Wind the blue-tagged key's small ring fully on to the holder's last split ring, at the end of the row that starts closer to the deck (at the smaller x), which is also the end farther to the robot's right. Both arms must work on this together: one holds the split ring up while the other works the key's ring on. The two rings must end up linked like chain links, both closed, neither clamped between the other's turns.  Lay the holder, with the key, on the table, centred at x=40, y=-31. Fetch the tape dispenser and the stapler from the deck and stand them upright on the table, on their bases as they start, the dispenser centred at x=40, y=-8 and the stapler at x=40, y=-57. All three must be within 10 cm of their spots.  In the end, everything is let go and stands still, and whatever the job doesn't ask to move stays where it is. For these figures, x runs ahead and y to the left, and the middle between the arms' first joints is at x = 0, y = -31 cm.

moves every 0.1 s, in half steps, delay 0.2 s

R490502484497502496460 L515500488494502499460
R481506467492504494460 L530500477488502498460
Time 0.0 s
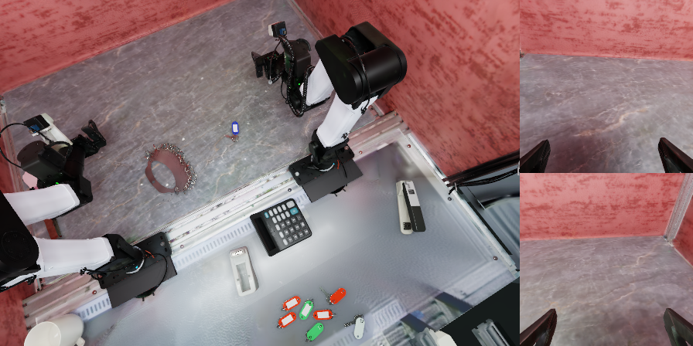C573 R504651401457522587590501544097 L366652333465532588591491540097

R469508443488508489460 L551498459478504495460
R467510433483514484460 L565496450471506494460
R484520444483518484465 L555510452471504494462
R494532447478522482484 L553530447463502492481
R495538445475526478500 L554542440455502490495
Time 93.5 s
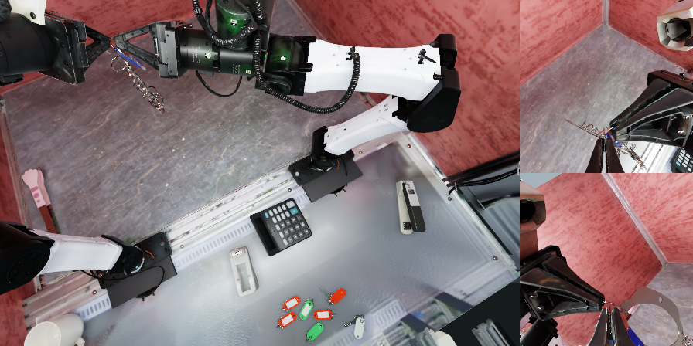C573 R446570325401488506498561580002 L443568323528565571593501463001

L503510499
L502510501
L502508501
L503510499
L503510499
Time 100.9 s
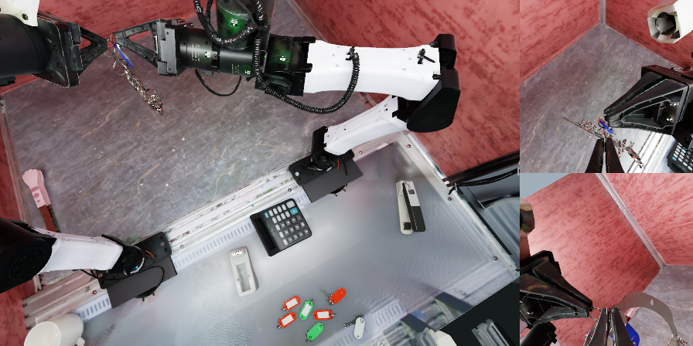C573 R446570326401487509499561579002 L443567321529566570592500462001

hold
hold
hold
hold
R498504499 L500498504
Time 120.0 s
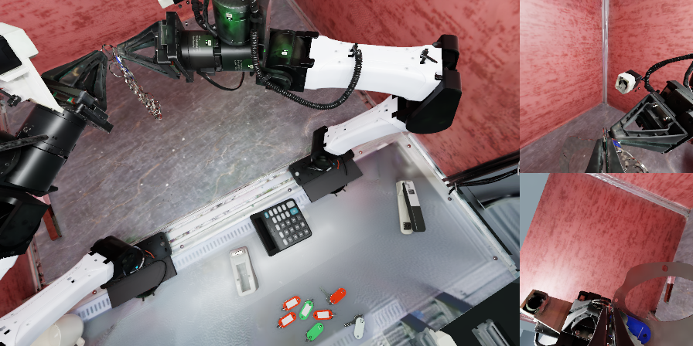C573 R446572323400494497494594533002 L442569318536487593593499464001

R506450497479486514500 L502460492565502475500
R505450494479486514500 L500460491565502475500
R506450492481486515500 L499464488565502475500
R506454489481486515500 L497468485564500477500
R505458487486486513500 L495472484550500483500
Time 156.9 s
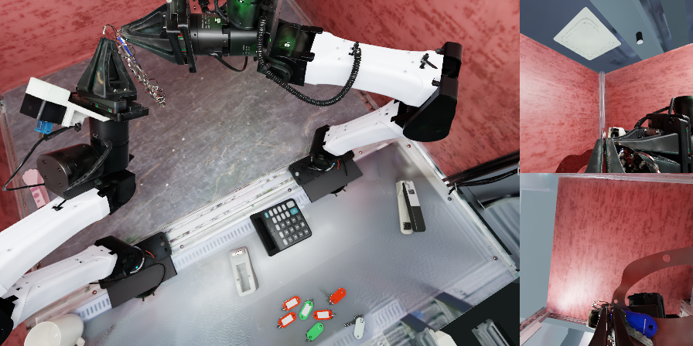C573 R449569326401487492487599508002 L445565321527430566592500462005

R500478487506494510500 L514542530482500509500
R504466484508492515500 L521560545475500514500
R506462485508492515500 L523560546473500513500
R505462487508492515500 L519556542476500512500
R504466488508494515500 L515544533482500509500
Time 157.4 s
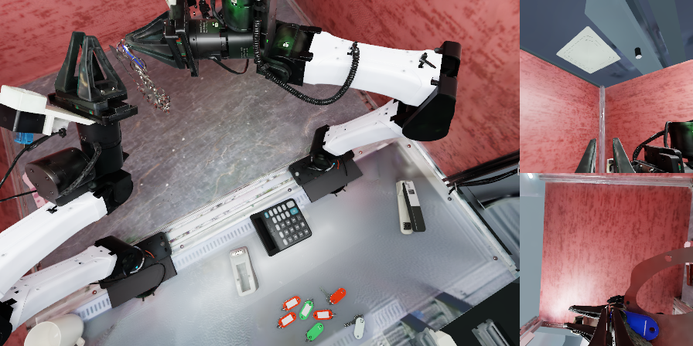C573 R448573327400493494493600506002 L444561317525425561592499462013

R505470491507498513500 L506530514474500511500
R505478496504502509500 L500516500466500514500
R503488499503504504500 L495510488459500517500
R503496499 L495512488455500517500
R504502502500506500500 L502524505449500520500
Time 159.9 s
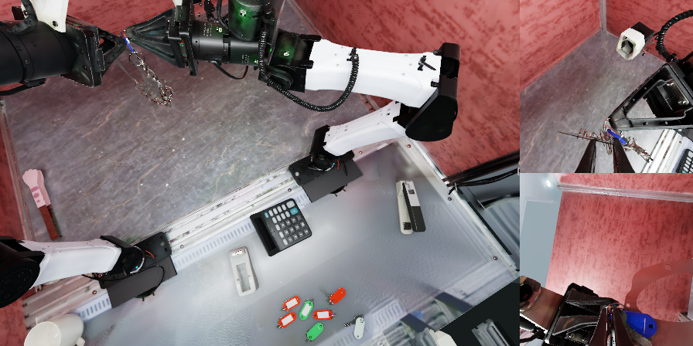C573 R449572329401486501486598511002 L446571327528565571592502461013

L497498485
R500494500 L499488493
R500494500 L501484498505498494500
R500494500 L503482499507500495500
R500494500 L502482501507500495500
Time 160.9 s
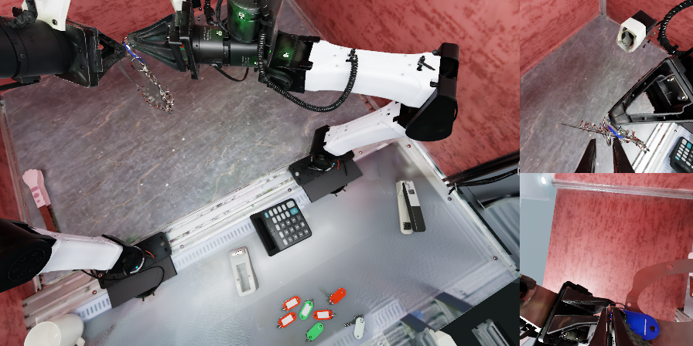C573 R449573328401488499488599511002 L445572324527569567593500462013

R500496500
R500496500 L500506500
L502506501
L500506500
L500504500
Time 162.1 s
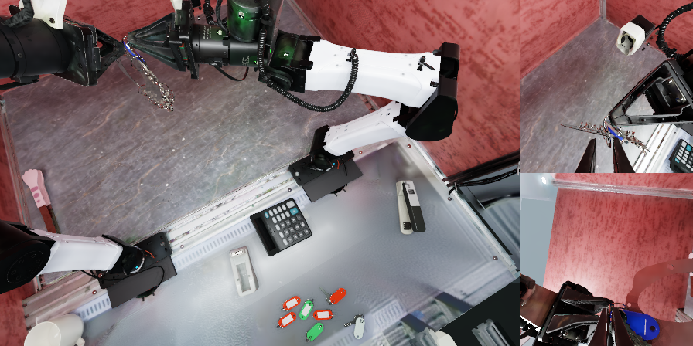C573 R449573328401487499487599511002 L445572324528568568593500462013

L506504497
L504500502
L503498504
L502496505
L501494503504498500495
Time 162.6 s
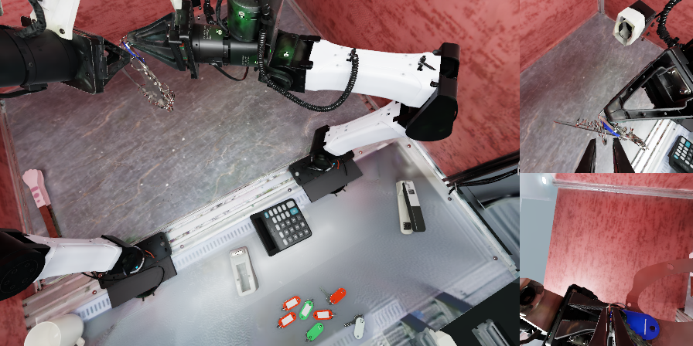C573 R449573328401487499487599511002 L446575323528569566592500461013

L499494502504498500495
L499494502
L499494502
L499494502
hold
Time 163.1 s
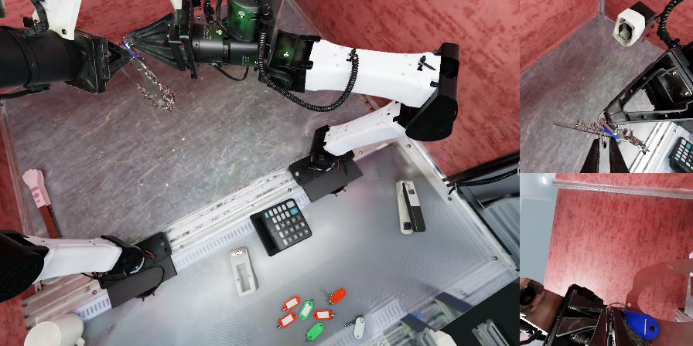C573 R449573328401487499487599511002 L446575323528568567592500462007

L498498499500500500495
L500498500500500500495
hold
hold
hold
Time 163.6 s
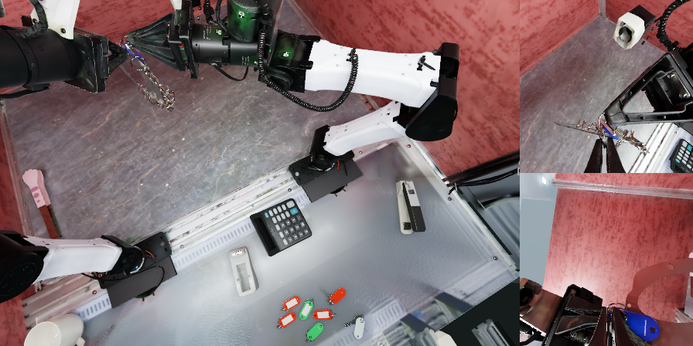C573 R449573328401487499487599511002 L446575323528568568593500462003

L500498500500500500505
hold
hold
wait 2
R500504500
R499504502
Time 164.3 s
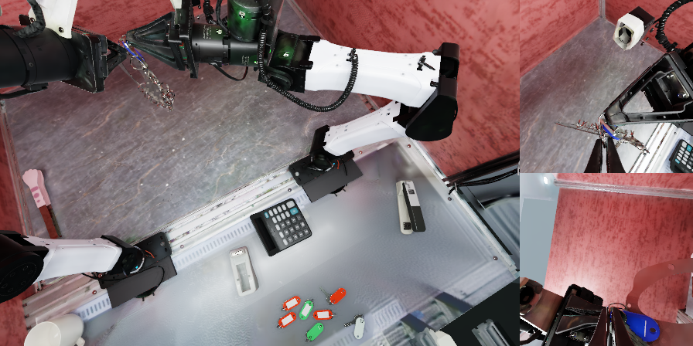C573 R449572328401487499487599511002 L446574323528568568593500462003

R499504502 L500504500
R499504502 L500504500
R499504502 L500504500
R499504502
R499504502
R499504502
R500504500
R500504500
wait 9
R502496501 L500498500514500494500
R503494504500498500500 L500496500529500488500
R504486502 L500486500543500482500
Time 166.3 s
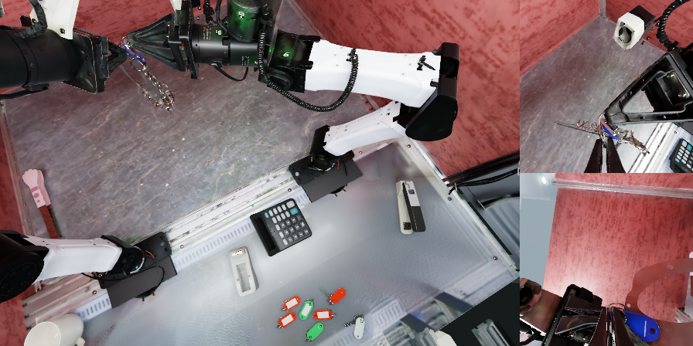C573 R449573328401489499489599510002 L446576323527568568593500462003

R508470502502496510500 L502470501552502478500
R510462507502498513500 L502460505556502475500
R511458510502500513500 L502458510558500476500
R511456510502500513500 L502456510558500476500
R511456510502500513500 L501454507560500477500
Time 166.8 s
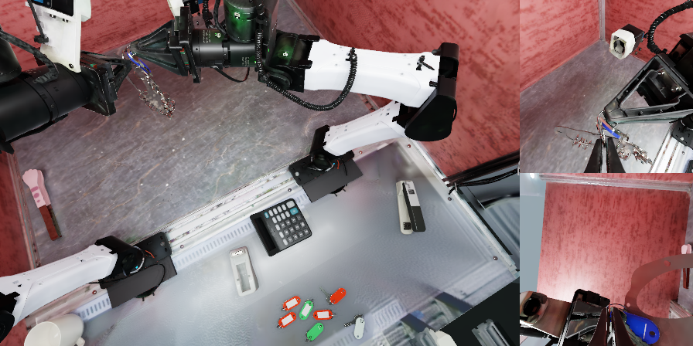C573 R449576327400493495492599509002 L446579322534546582592500462003

R510456507502500513500 L498452508560498477500
R510458507502500513500 L497452505560498477500
R510458507502500513500 L495450504560498477500
R510458507502500513500 L494448503561498478500
R510458507502500513500 L495446502561498478500
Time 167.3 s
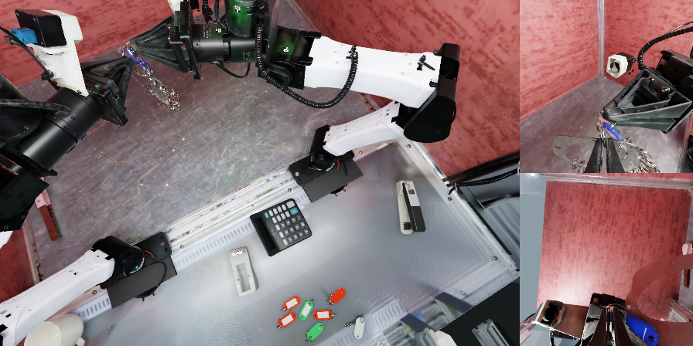C573 R449575328400493494492599508002 L447578323538514591592499461003

R510456507502498513500 L494444499562498476500
R509458505502498513500 L495442497562498476500
R507460504502498513500 L494442495564498477500
R508460502502496513500 L493440492564498477500
R508462502502496513500 L493440492565498475500
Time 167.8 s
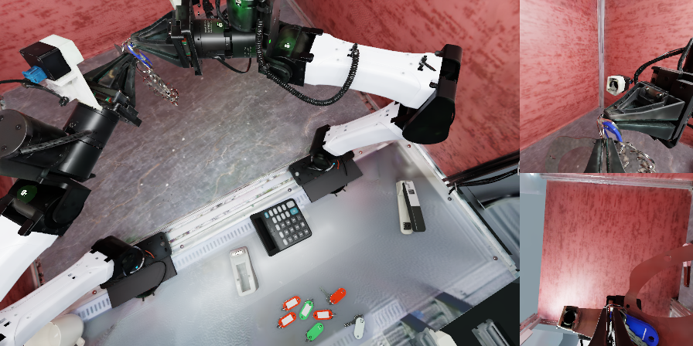C573 R450574329401493493492599508002 L447577325538482591592499461003

R505466498502496513500 L493440487567500476500
R505468496502494513500 L492440485567500476500
R503470495501494512500 L491438479569500475500
R502470492502492510500 L491436475569500475500
R500478487501490507500 L489442469555500481500
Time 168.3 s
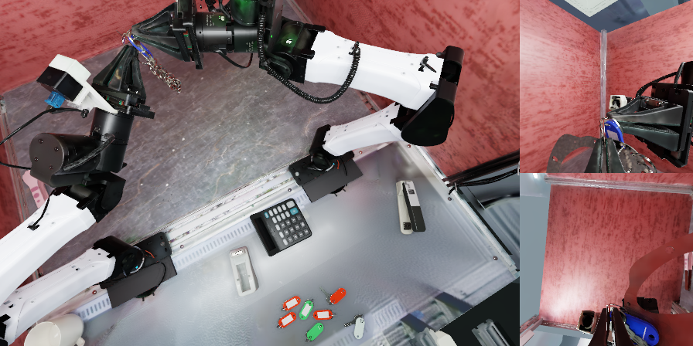C573 R450572332401491495490599509002 L448575328532452582593498463002

R500488487500490504500 L488452467540500489500
R498496487501492503500 L490460468525500495500
R497500492 L490466472520500497500
R497504496 L492470477515500497500
R498508499 L491474479515500497500
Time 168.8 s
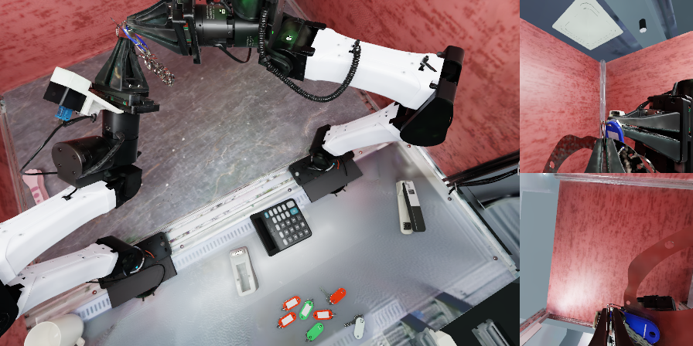C573 R451568330401486491486599509002 L448572327528437572593499462002

R499510502 L491476482513500498500
R498512504 L492478485511500497500
R497514505498502495500 L492482489508500497500
R498516508498502495500 L491484491508500497500
R498516508497504494500 L493486492506500497500
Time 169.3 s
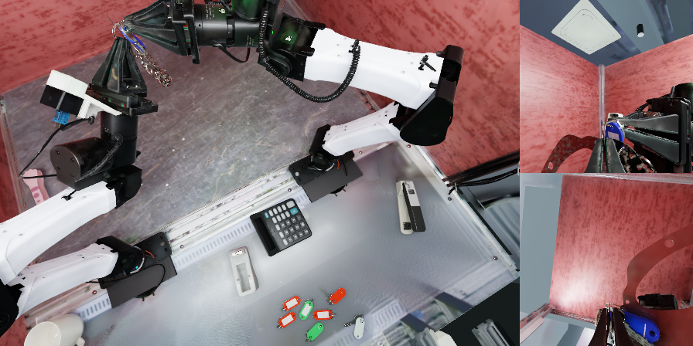C573 R451567329402485489483598510002 L448570326529434569592500462002

R496516507497502494500 L493486492506500497500
R497516505497502494500 L493486492505498496500
R498516508497504494500 L493486492505498496500
R497516505497502494500 L492488494505498496500
R497514505498502495500 L494488495505498496500
R497514505498502495500 L494488495
R497514505498502495500 L495488493
R497514505498502495500 L494488495
R497514505 L494488495
R498512504 L495488493
R498512504 L495488493
R498510504 L495488493
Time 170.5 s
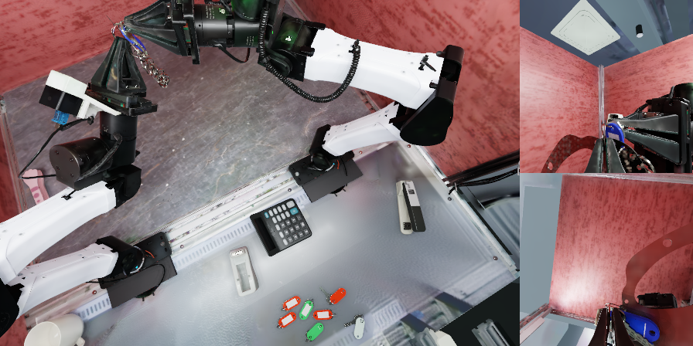C573 R451567329402485489484598510002 L447570326529434569592501462002

R498510504 L495486493505500498508
R498510504 L497484492
R498510504 L497480492
R498510504 L498478490
R498510504 L500476491
R498510504 L500474491
R496510503 L500474491
R496510503 L500476491
R496512503 L500476491
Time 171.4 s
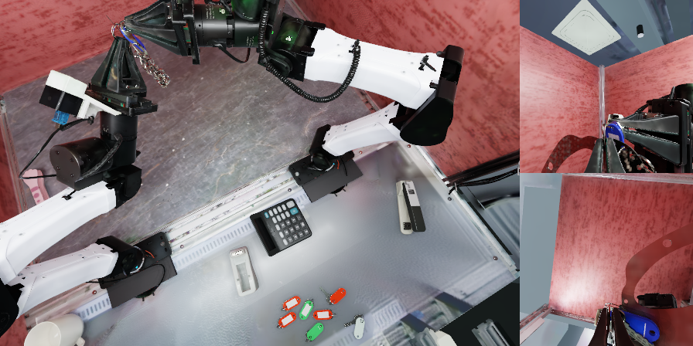C573 R451567329402485489484598510002 L448570326529434569592500462002

R496512503 L500478491
R496514503 L500480491
R496516503 L499484493
R495518504498500495500 L499488493
R494520503498500495500 L498490495
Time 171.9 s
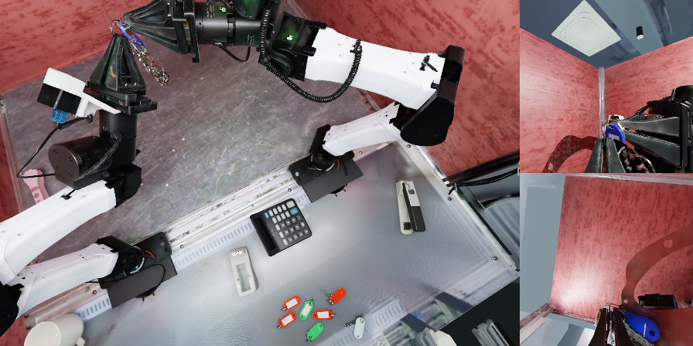C573 R451566329402483489482598510002 L448568326529433569592500462002

R494522503497500494500 L498492495
R494522503497500494500 L498494495
R493522505497500492500 L499496497
R495522506499502493500
R495520506498502495500 L501506503
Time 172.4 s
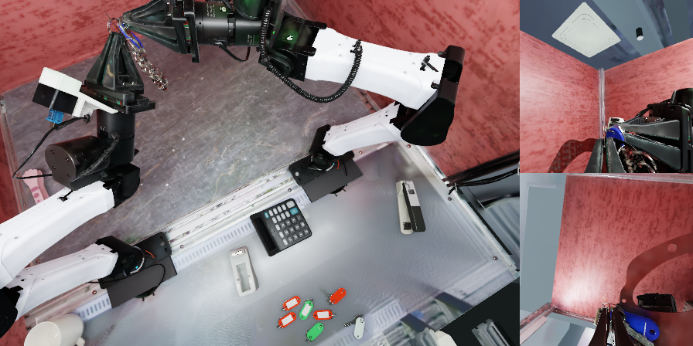C573 R451566328402483489482598510002 L448567325528432568592501462002

R495518506 L500508504
R495518506 L500508504
R495518506 L501508503
R495520506498502495500 L501508503
R495520506498502495500 L501508503
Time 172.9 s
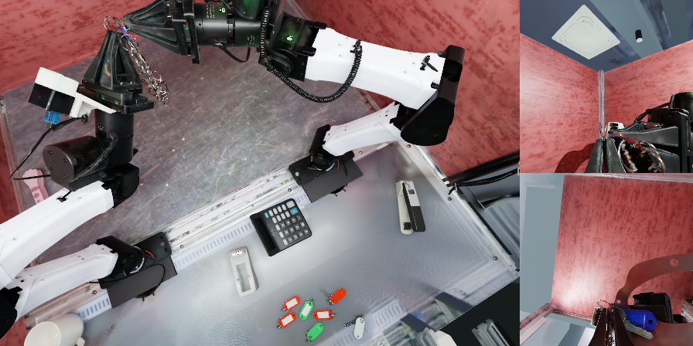C573 R451566328402484489483598509002 L447566324528432567592501462002

R495520506 L501508503
R495520506 L501508503
R495520506498502495500 L501508503
R496520507 L502508505
R495520506498502495500 L504506509
R495520506498502495500 L505506512
R495520506498502495500 L506506514
R495520506498502495500 L508504515
R495520506498502495500 L509504518
R495520506498502495500 L509504518
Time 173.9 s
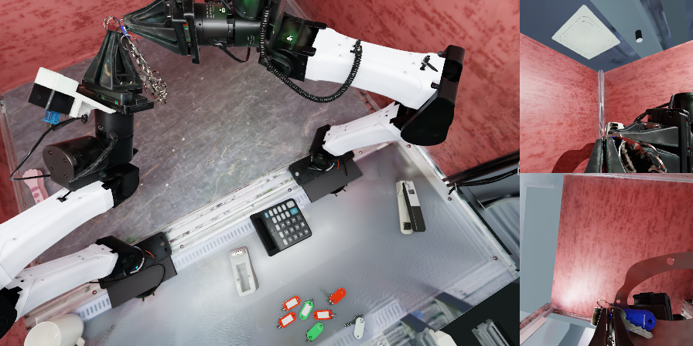C573 R451566328402484489483598509002 L447566324528431567592501462002

R495520506498502495500 L509504518
R495520506 L509504518
R495516504 L510504516
R496516503 L509504514
R496518500501498494500 L509506509
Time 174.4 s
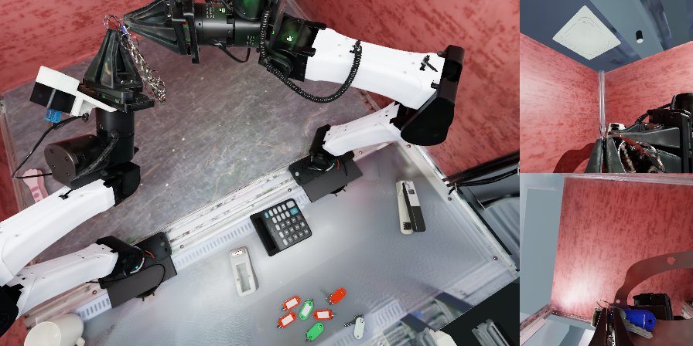C573 R451566329402484491483598509002 L447566325527431567593500462002

R495518497501496494500 L507508508
R495518497501496494500 L508508506
R496518495501496494500 L506508505
R496518495501496494500 L506508505
R496518495501496494500 L506508505
R496518495501496494500 L506508505
R496518495500496496500 L506508505
R495516497500496496500 L504506505
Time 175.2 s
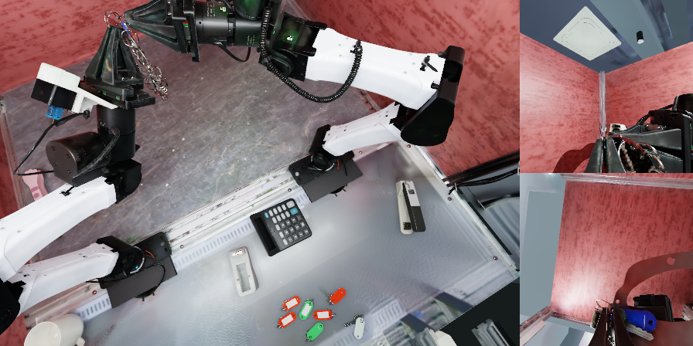C573 R451566330402484492483598510002 L448566326527431567593500462002

R496516495500496496500 L505506503
R494514495500496496500 L504504502
R494514495500496496500 L504504502
R494512495500496496500 L504504502
R494512495500496496500 L504504502
R494512495498496495500 L504502502
R494512495498496495500 L504502502
R495512493497496496500
R495512493
R495510493
R496510495
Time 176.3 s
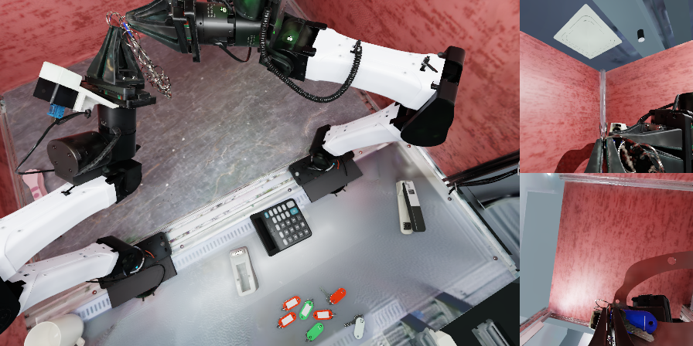C573 R451567330402484492484598510002 L448566327527432568593500463002

R496510495
R496510495
R495510493
R495510493
R495508493
R495510493496496491500
R495510493491496482500
R496510491485496472500
R495510488481496463500
R495512488478498459500
R496516486477498458500
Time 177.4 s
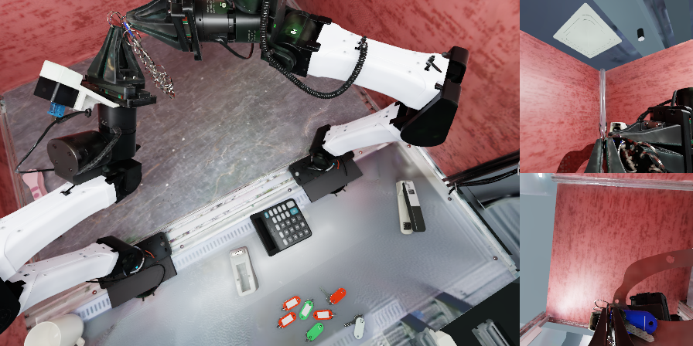C573 R451566331400493493493600506002 L448566327527432568593500463002

R497520485477498458500 L501504498
R498520483474498459500 L501504498
R498520483477498463500
R498520483478496468500
R498520483484496478500 L498504499
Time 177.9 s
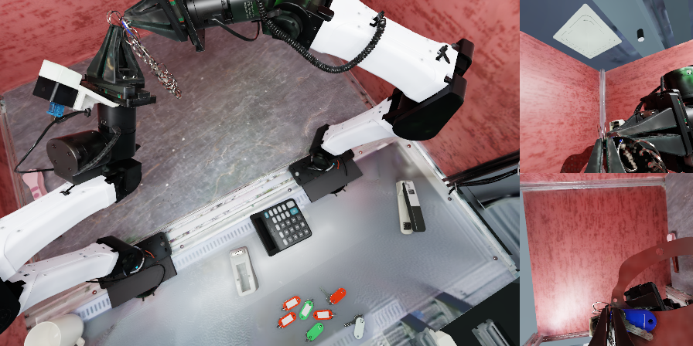C573 R451566331401515494515599495002 L448566327527432568593500463002

R498518483488496485500 L498504499
R497518485489496490500 L498504499
R495518484491496491500 L498504499
R494518486493496492500 L497504501
R494516486493494492500 L497504501
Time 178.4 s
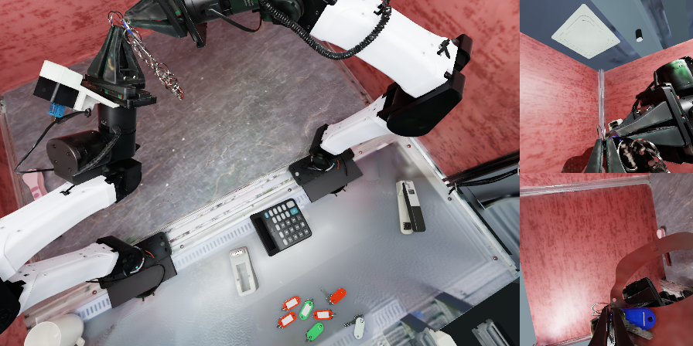C573 R452566331402521494521597491002 L448566327528432567592501462002

R492516485493494492500 L496502500
R492514485493494492500
R494512486494494495500
R495510484494494495500
R493510483494494495500 L496498500
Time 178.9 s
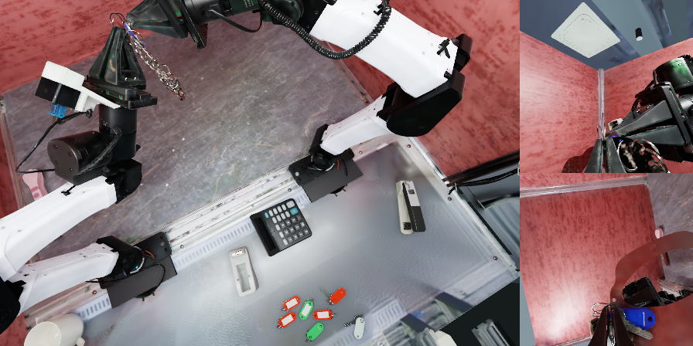C573 R452567331403522494522597491002 L448567327529432568592501462002

R492510485494494495500 L496496498
R492510485494494495500 L496492498
R492510485494494495500 L495490497
R493510483494494495500 L495488497
R493510483494494495500 L495486497
R493510483494494495500 L495484497
R495510484496494495500 L493482496
R494510486496494495500 L493478496
R495510484496494495500 L493478496
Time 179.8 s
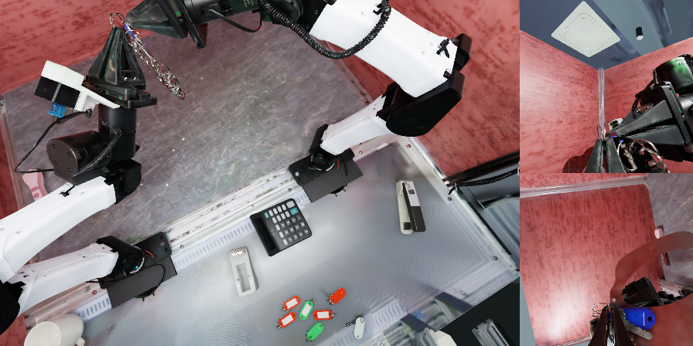C573 R452567331403522494523597490002 L448567327529433568592501462002

R493510483496494495500 L493478496
R495510484496494495500 L493478496
R493510483496494495500 L493478496
R493510483496494495500 L493478496
R494510486496494495500 L493480496
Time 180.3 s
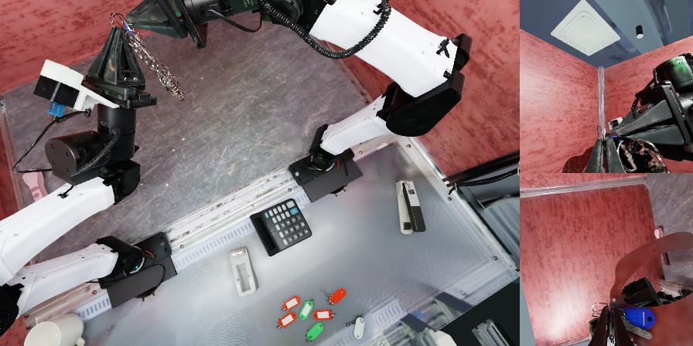C573 R452567331403522494523597490002 L448567327529434569592501462002

R493510483494494495500 L494480495505498496500
R494514481494494495500 L495484493505498496500
R494516481495494493500 L497486494
R494518481493494492500 L497490494
R496520482493494492500 L497490494
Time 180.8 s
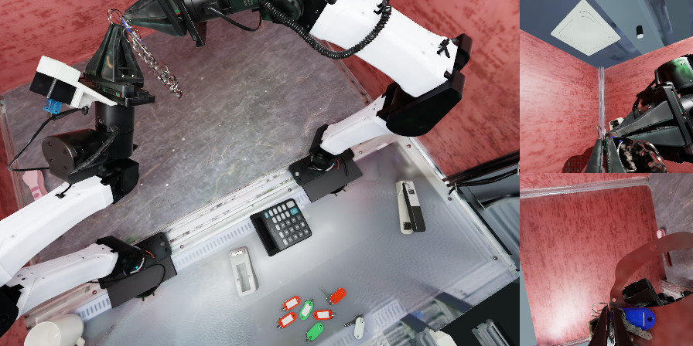C573 R452566331402520495521597491002 L448565327529434569592501462002

R496520482493494492500 L497492494
R496522482493494492500 L497492494
R496522482493494492500 L498494495
R496522482493494492500 L497494494
R496524482492494489500 L496494495
R496524482492494489500 L495496497
R496524482492494489500 L496496495
R496524482492494489500 L497496496
R497516485492494489500 L497496496
R499510488492494489500 L497496496
R499504493492494489500 L499498497
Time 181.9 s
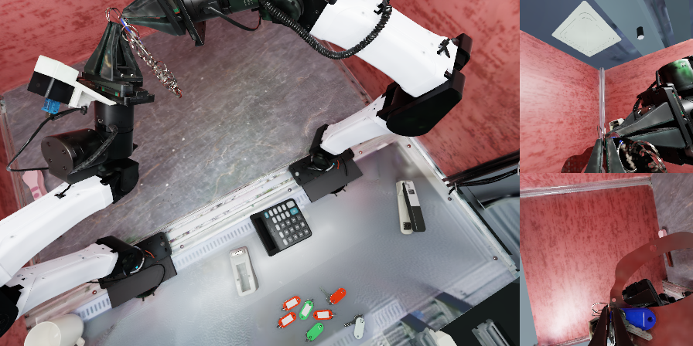C573 R451565331402520495520598491002 L448565327528433569593500462002

R503500495493494492500
R503500495493496492500
R505498496495498493500 L503506504
R502498496497498494500 L503506504
R504498497 L502506505
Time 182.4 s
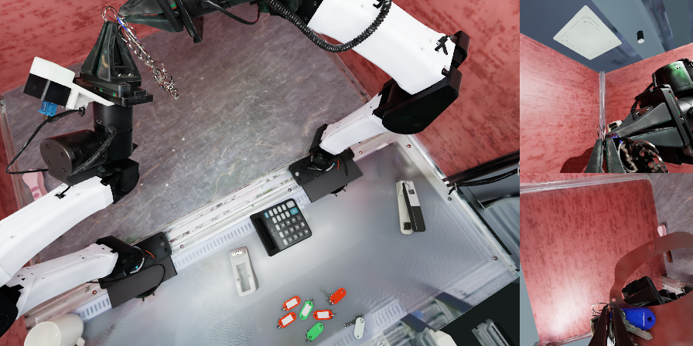C573 R451564330403522491523597490002 L448563326527431567593499462002

R504498497 L502506505496500503514
R504498497 L502506505496500503511
R501488498 L505518512493502505506
R499446497508500520500 L523568546474502516500
R500422496511500531500 L537594571462502521500
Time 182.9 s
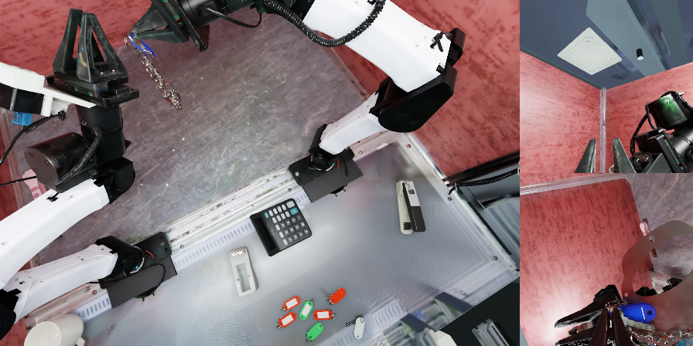C573 R451574330408537489538591484002 L443551317520419555593498462014

R499420497511500531500 L536590569463502519500
R499422497511500531500 L531574557468502517500
R501430498511500526500 L522548539477502513500
R498448499512502529500 L511532517470502514500
R495468502513504527500 L504524505461502518500
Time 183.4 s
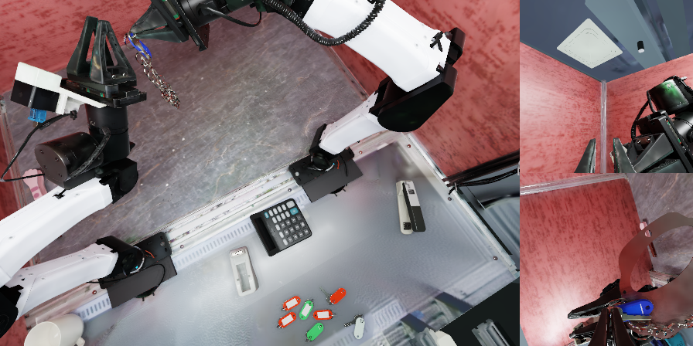C573 R452569329405531490532594486002 L446561324525428565593499463014

R492494503515508528500 L497522492454500519500
R486510501514508525500 L496524486451500520500
R480516503514510525500 L502540501443500522500
R480510508516510529500 L505548512440500523500
R483506507518510530500 L503540511440500523500
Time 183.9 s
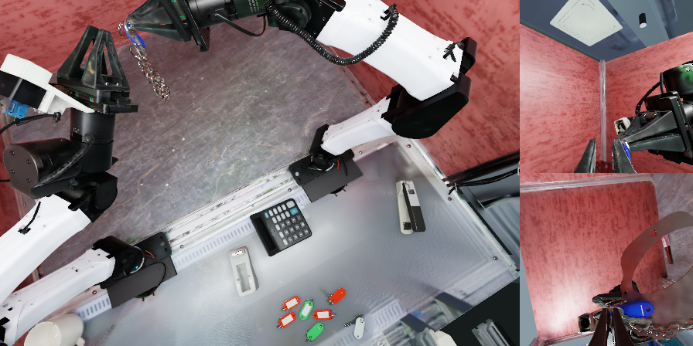C573 R453567328402516494517598494002 L445563321532447579593501463014

R486502506519512533500 L501538507441500521500
R486498504519512533500 L499534502441500521500
R486500504521512534500 L498534499444500520500
R488500505519512533500 L497534496444500520500
R489502503519512533500 L497534494444500520500
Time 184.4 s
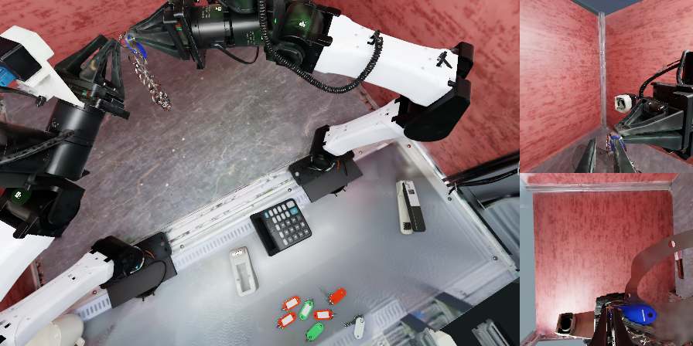C573 R451571328400501499501600502002 L445568323537481591593501462014

R492500503516510524500 L498534495444500520500
R492498503513508518500 L498538495444500520500
R496496503509506514500 L497532492446500521500
R496502503505504507500 L496522491446500521500
R495510502 L496512491447500519500
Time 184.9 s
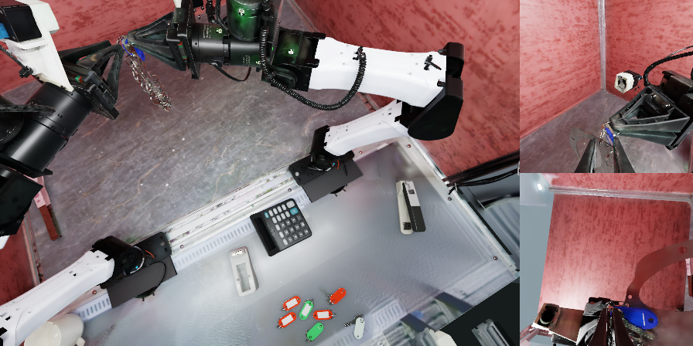C573 R450571328401488503489599510002 L445572323537516591592501462014

R495512502 L494510490447498519500
R495514502 L494514490447498519500
R494514499 L493516487446498521500
R495514497 L493518487446498521500
R495510497 L491522486446498521500
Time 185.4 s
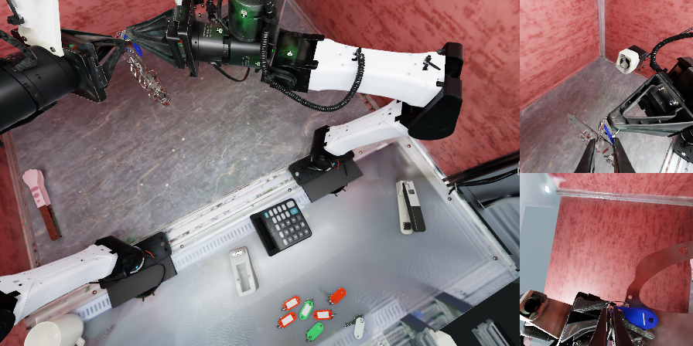C573 R450571328401487505487599511002 L446570325534547581592501461014

R496506498 L489526483459498517500
R498504499 L485528476472498510500
R498504499 L484526471481498506500
R499496502 L487514477489498503500
R502492505 L489508483494498503500
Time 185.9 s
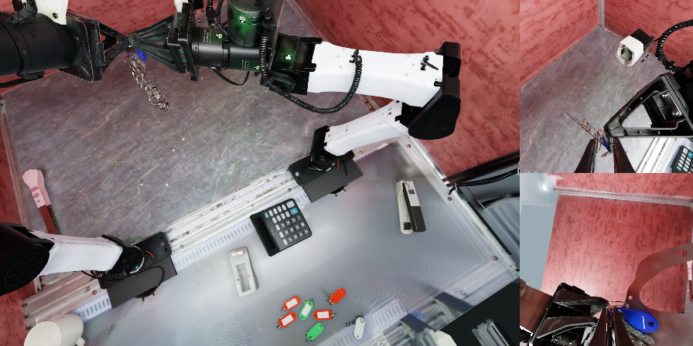C573 R449573327401488503489599511002 L447571325529565570592501461014

R502490505 L490506485494498503500
R502490505 L492504489
R503490504 L495494497
R501494503 L501490507505498498500
L502490510506498497500
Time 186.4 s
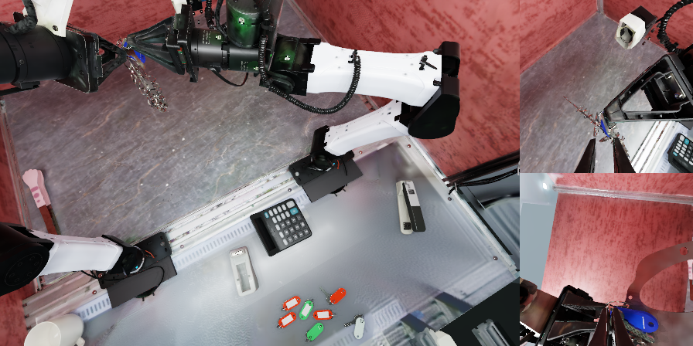C573 R449573327401487503488599511002 L445573321528570565592500461014

L503490511506498497500
L503490511505498498500
L502492510
L502494505
R499506502 L502496505
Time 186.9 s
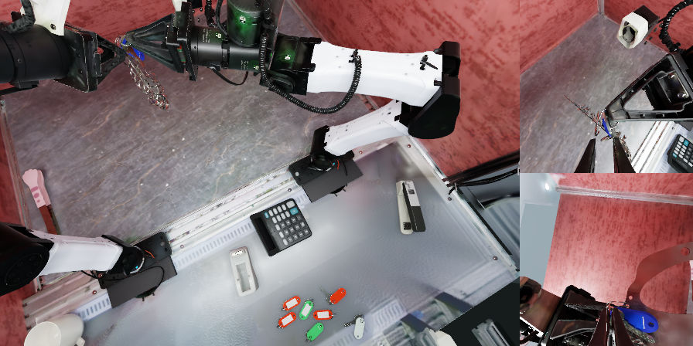C573 R449571327401486503487598512002 L445573322528569567592500462014

R500508500 L503496504
R500508500 L503498504
R498506499
R499506497
R499504497
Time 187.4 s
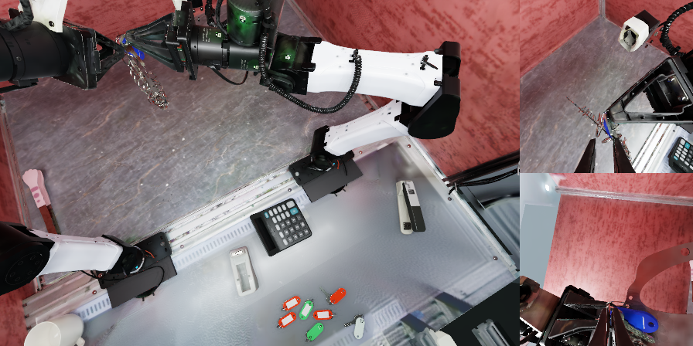C573 R449572328401487504487599511002 L445572323528568568592500462014

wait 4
L498500504
L497500510
L494500515
L493502512
L494508508
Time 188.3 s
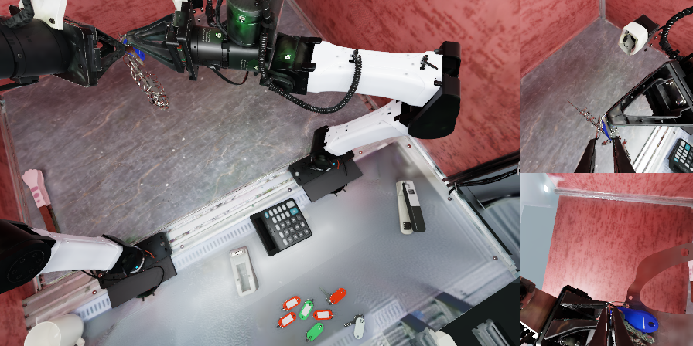C573 R449572328401488505488599511002 L445571324528568568593500462014

L497514505
L498514504
R501496498 L499512502
R500490496 L498506499499502502495
R501490494 L498506499499502502495
